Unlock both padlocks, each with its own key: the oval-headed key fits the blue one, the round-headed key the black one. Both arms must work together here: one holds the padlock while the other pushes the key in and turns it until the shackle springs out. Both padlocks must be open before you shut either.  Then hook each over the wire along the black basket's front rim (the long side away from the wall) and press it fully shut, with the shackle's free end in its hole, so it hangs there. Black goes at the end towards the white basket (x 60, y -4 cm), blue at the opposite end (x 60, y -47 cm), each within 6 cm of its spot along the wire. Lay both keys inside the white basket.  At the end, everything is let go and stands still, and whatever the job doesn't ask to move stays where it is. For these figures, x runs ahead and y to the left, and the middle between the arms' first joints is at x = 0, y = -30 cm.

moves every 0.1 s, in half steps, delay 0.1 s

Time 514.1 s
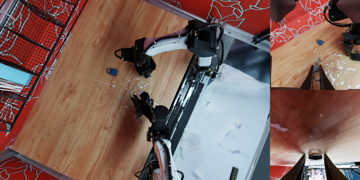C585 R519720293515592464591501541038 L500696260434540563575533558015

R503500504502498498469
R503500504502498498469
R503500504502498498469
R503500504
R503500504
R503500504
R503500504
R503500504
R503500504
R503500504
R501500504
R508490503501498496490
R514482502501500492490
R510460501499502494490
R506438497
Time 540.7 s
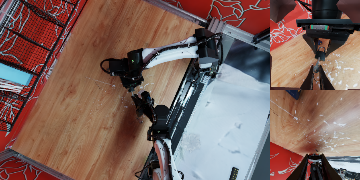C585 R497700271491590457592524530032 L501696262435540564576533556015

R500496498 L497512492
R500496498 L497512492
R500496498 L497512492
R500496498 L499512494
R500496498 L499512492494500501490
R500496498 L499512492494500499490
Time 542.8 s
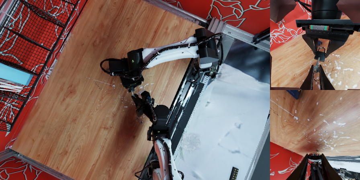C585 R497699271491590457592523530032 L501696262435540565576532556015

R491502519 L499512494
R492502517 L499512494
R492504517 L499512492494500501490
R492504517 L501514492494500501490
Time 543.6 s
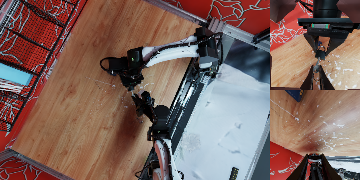C585 R496699273491590456592524530032 L501696261435541564576533556015

R498510500
R506518499 L499466524516500502490
R506520501 L498454531522498501490
R506520501 L498454531522498501490
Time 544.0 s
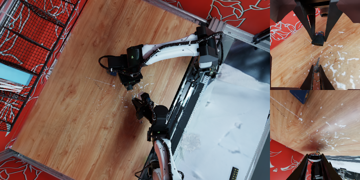C585 R495697273489589455592527530032 L501703257435548560576539552015

R506520503 L498456529522498501490
R505518505 L499462522518498502490
R503516506 L498474514512498500490
R501512504 L499484506506498501490
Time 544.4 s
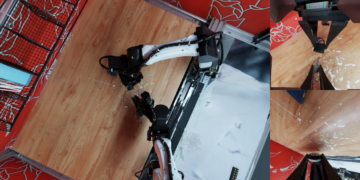C585 R495698273490589455592526530032 L501699260435543563576535554015

R501510504 L498492502
R500508502 L498496498
R498506502
R498504500
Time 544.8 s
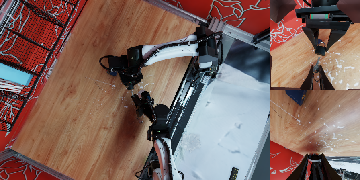C585 R495699274490589456592525530032 L501697261435542563576534556015

R498504500
hold
hold
hold
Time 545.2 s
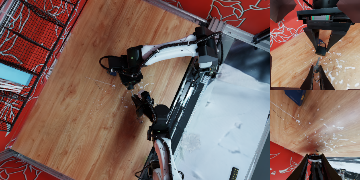C585 R495699274490590457592524530032 L501697261435542563576534556015

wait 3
R501498494 L500502498
R502498488 L499502496
R504498485 L501502496
R505498481 L501504496
R508498483 L499506496
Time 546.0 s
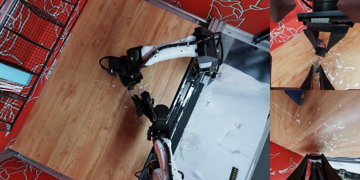C585 R495699273490590457592525531032 L501697261435541563576534556015

R506498487 L499508496
R507498493 L502510498
R507498495 L504512497496502499490
R507498493500500498490 L499512496
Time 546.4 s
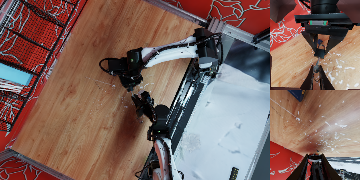C585 R495699272490590457592525531032 L501697261434541563576534556015

R509498493 L497510494496498501490
R509498493 L502512498496500501490
R509498493 L504512499496502499490
R507498493 L500512498
R507496493 L497510496496500501490
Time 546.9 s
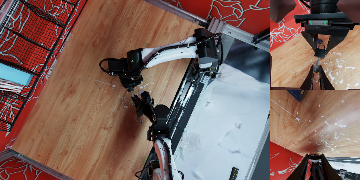C585 R496700271491590457592524530032 L501697261434542563575534556015

R505494493 L500510500
R505494493 L504510501498502498490
R505494493496500499490 L502510502
R505494493 L498508500498500500490
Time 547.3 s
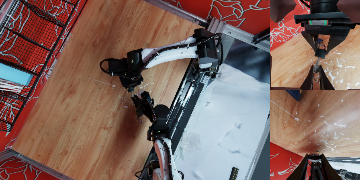C585 R496700271491590458592524530032 L501698260434542562575535556015

R505492493 L500510500
R505492493 L502510502
R505492493 L502510502
R503492494 L500510502
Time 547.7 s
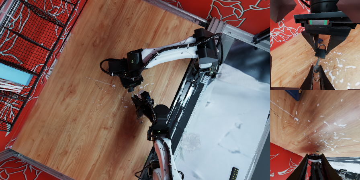C585 R496700271491590458593523530032 L501698260434542562575535556015

R503494494 L500510502
R503496495 L500510502
R503496495 L500510502
R503496495 L501508504
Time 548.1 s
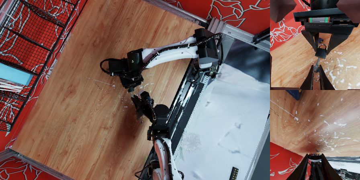C585 R496700271491590457593524530032 L500698260434542562575536556015

R503496495 L503506504
R503496495 L505506503
R503494494 L505504503
R503494494 L502504502
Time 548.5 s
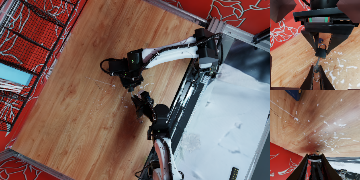C585 R496700271491590458593523530032 L500698260433542561574536556015

R505494489494496499490 L505500505502506498490
R508492485492496497490 L507494509506506497490
R508492485492496497490 L510494511505508495490
R508492483492496497490 L510494511505508495490
R507490481492496497490 L507492509505506503490
R507490479490496497490 L507492509502506512490
R509490477490496497490 L508490511507508495490
R509490475490494497490 L506490511513506478490
R509490475490494497490 L506490511510506484490
R510490472490494497490 L507490509506506497490
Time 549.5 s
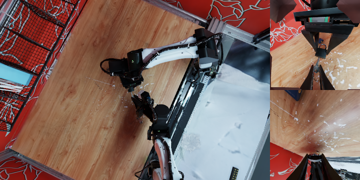C585 R496700271491590458593523530032 L501698260434542562575534557015

R510490472490494497490 L507488509502506502490
R510490472490494497490 L505488509502506502490
R510490472490494497490 L503488510502506502490
R510490472490494497490 L503488510504506501490
R510490472490494497490 L505488509504506501490
R510490472490494497490 L505488509504506499490
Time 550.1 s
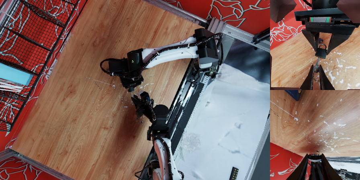C585 R496700271491590458593523530032 L501698260434542562575533557015

R510490472490494497490 L505488509504506499490
R510490472490494497490 L505488509504506499490
R510490472490494497490 L505488509504506499490
R510490472490494497490 L505488509504506499490
R507490479492496499490 L505492507
R504492485494496499490 L505492507502504500490
R501492490494498501490 L505494505
R499494494 L505496505500504500490
R498494498496498501490 L505496503
R497496505498500502490 L505498503498504500490
R497496505 L505498503
R497496505 L505498503
R499496504 L504498501
R499496504 L502498502
R499496504
R498496502
R496496503
R496498501
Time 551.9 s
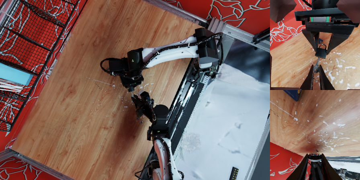C585 R496700272491590457593523529032 L501698261435542563576534556015

R496498501
R494498501
R494498501
R494498501
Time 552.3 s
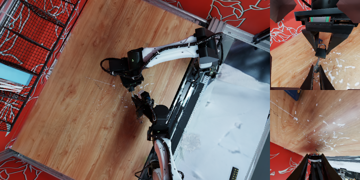C585 R497700271491590456593523530032 L501698261435542563576534556015

R494498501
R494498501
R494498501
R494498501
R494498501
R494498501
R494498501
R494498501
R494498501
R494498501
R496498501
R496500501
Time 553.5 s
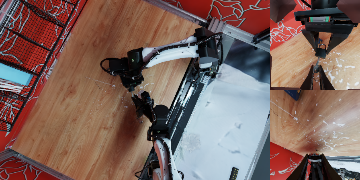C585 R497699271491590456593523530032 L501698261435542563576534555015

hold
hold
hold
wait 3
L500498500
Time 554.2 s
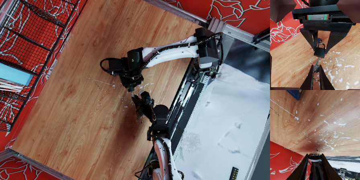C585 R496699271491589456592524530032 L501698261436543563576534555015

R500502502 L500496502
R502502500 L500496502
R504502497500500498490 L500494502
R506502497 L500492502502500502490
R505502495 L503492504
R505502495 L503492504504500499490
R505502495 L503490504
R507502493499498496490 L501490504
R507502493 L501490504
R507502493 L501490504
R507502493 L501490504
R507502493 L501490504
R505502495 L501490504
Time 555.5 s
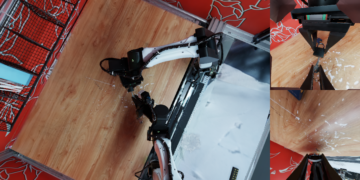C585 R496699271490589456592525530032 L501698260436543563577534555015

R505502495 L501490504
R505502495 L501490504
R505504495 L501492504
R505504495 L501494504
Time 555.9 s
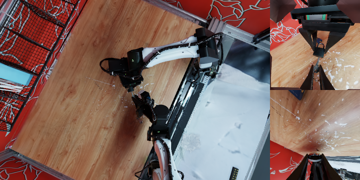C585 R496699271490589456592525530032 L501698260436543563577534555015

R505504495 L501494504
R505504495 L501494504
R502506502500500498490 L498496502
R501506508 L498498500502498502490
R501506506
R499506510502500500490
R500506512
R500506512 L496498499
R500506512
R500506512
R500506512
R499506510
R499506510
R499506510
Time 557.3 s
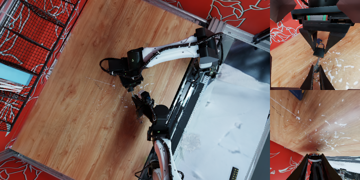C585 R496698271490589456592525530032 L501697261436543564577533555015

R499506508
R497506508 L499508496
R496508513506504501490 L499510494
R494508513506504501490 L499510494
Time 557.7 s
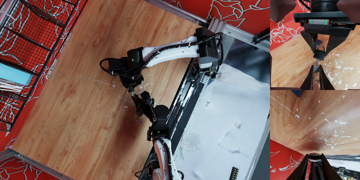C585 R496698271491588454592525531032 L501696261435541565576532556015

R496508513506504501490 L499510494
R495508511506502501490 L499510494
R495508509 L499510494
R497508506 L499508494
R499506506 L499508494
R499506504 L499506494
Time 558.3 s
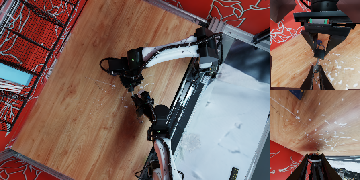C585 R496698271491589456592525531032 L501697261435541564576533556015

R500506502 L499506494
R500504500 L499506496
R501502496 L501506496
R501502496 L501506496
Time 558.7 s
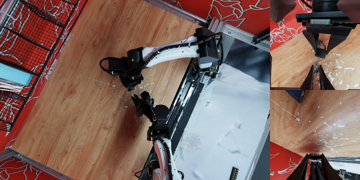C585 R496699272490590458592524531032 L501697261435541564576533556015

R501502496 L501506496
L502506498
L502504498
R499498496
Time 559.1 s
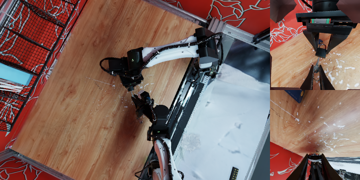C585 R496699272491590458592524531032 L501697261435541563576533556015

R499498496
R499498496
R499496496
R500496498
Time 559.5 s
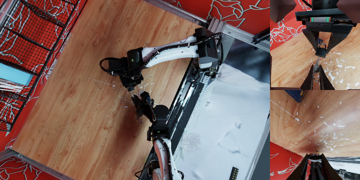C585 R496699272491590457592524531032 L501698260435542563576534556015

hold
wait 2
L505500503500502498490
L507502505500504498490
L505502505
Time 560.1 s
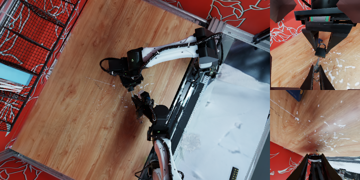C585 R496699272491590457592524531032 L501698260435542563576534556015

L503500504
hold
hold
hold
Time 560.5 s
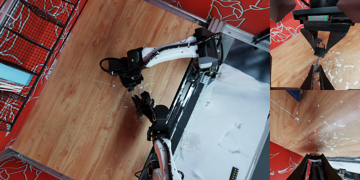C585 R496699272491590457592524531032 L501698261436543564577533555015

hold
L501496504
L501492504504500499490
L501492504
L499492504
L499492504
L499492504
L501492504
L501492504
L501492504
L499492504
L499492504
L499492504
L501494504
L501494504
L500496502
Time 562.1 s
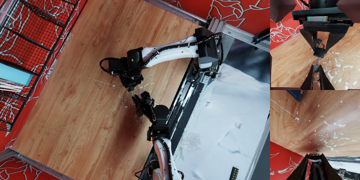C585 R496699272491590457592524531032 L501698261436542564577533555015

L500496502
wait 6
L498496500
L496496499500498502490
R500500500 L496498499
R500500498
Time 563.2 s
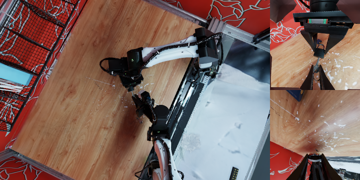C585 R496699272491590457592524531032 L501697261436542565577532555015

R501500496
R503500494498500498490
R503500494 L498498500
R505500491
R506498487496500499490 L500496502502500500490
R508498485495498497490 L501496504
R508498483495498497490 L501496504
R509498479494496497490 L498494502
R509498481495496497490 L498496502
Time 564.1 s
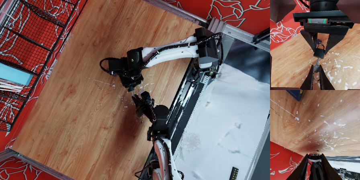C585 R496699271491590456592524530032 L501697261436542565577532555015

R508500483 L500496502
R506500485 L503496504
R505502489
R503502492
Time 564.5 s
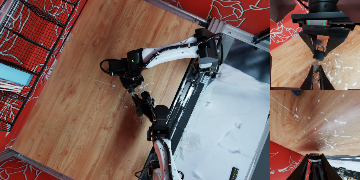C585 R497699270492589455592524531032 L501697261436542565577532555015

R503502492
R503502492
R503502492
R503502494
R503502494
R503502494
R503502494
R503502495
R503502495
R501500496
R502500498
R502500498
hold
R503502494
R505502491 L500498500500500500490
R506500485 L500494502
R509500479496498499490 L501488504498498502490
R511500474496498499490 L508490511497502496490
R514498472494496497490 L515490518496508488490
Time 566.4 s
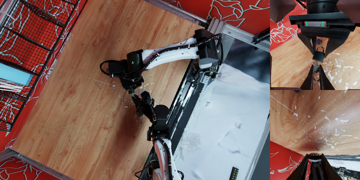C585 R497699269492589455592523531032 L501697261436543564576534555015

R518498469493494495490 L508486515505504489490
R518496469491494495490 L501482508515500492490
R516496472491494495490 L495480505520496501490
R516496470489494495490 L490478501523494509490
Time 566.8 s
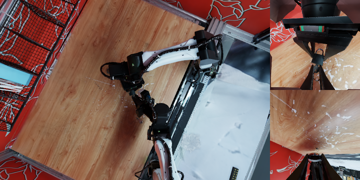C585 R498699267494589455592523532032 L501697261436545562577534554015

R518494469489494495490 L499480508517498508490
R518494471489494495490 L504482518511502505490
R521496473489496493490 L504482518510502503490
R521496473489496493490 L509482523509504495490
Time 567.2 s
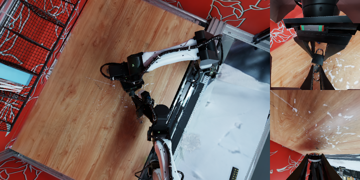C585 R497699266493589455592524532032 L501697260435543563576535554015

R521496473489496493490 L514482528507508489490
R521496473489496493490 L516482530506508485490
R521496473489496493490 L511482523513506488490
R521494473489494493490 L507482519519504491490
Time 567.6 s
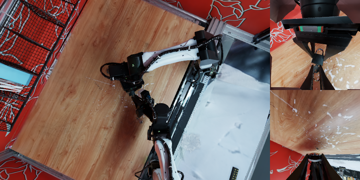C585 R497699266493589455592523532032 L501697261435545561576536554015

R521494473489494493490 L502480516523502493490
R521494473489494493490 L504480518521502493490
R521494473489494493490 L504480518521504493490
R521494473489494495490 L504480518522504495490
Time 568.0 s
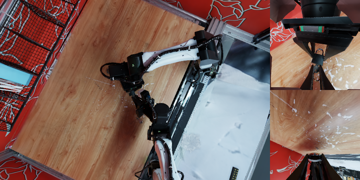C585 R497699266493589455592523532032 L501697261436546561576535554015

R521494473489494495490 L504480518520504495490
R521494473489494493490 L504480518520504495490
R521494473489494495490 L504480518520504495490
R521494473489494495490 L504480518520504495490
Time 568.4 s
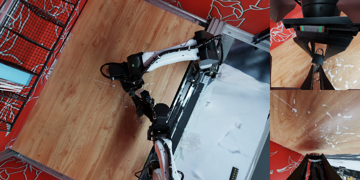C585 R497699266493589455592523532032 L501697261436545562576534554015

R521494473489494493490 L504480518520504495490
R516498482492496497490 L504484514515504508490
R511500490496498499490 L503488510511502523490
R511500488 L503488510505502536490
R511500488 L501490510498500545490
R511500488 L501490510495500549490
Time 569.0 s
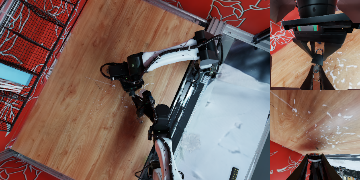C585 R497699266493589455592523532032 L501697261432540562573543553015

R511498488495498497490 L499488508493500551490
R512498486494496497490 L501488506493500551490
R514498484493496495490 L503488506491502554490
R514498484491496495490 L503486506491502554490
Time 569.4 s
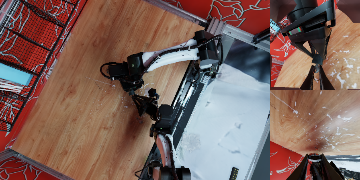C585 R497699267492590456592523532032 L501698261424526559559565548015

R514496484491498495490 L503486504489502554490
R516496482491496495490 L503484504491502550490
R516496482491496495490 L503484504490502546490
R518496481491496495490 L505484503496504531490
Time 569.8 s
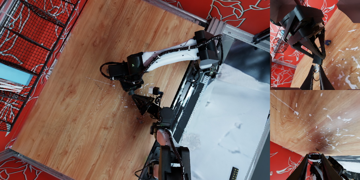C585 R496699267492590457592524532032 L500698261418511556540582542015

R520496481491496493490 L505484503500506518490
R520498481491496493490 L506484503511508492490
R522498483491496493490 L506484503520508471490
R519500489495498493490 L506486503524508456490
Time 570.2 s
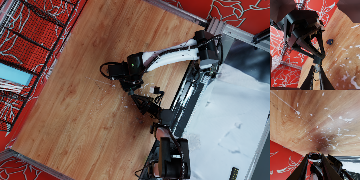C585 R496699267491589456591525532032 L500698261417507555533586538015

R516502496497500494490 L506490503529506448490
R516504498 L507492507533508443490
R514508502 L506494511534506441490
R513508504 L506496513534506441490
